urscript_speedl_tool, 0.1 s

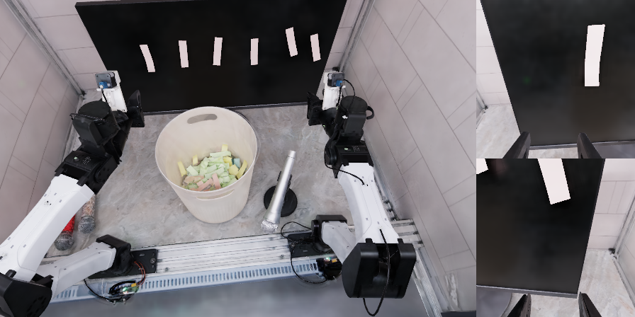R 215 584 552, -18 18 97, 98 3 17, 41. L -293 518 500, -2 13 99, 100 3 2, 41. Camera 881, -2 86 51, 100 2 0

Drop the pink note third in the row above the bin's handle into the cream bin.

speedl(in_tool([0.064, 0.000, -0.028, 0.04, 0.08, -0.01]), a=5) # right
rq_move(143) # right
speedl(in_tool([-0.007, 0.083, 0.007, 0.04, -0.01, 0.02]), a=5) # left
rq_move(143) # left
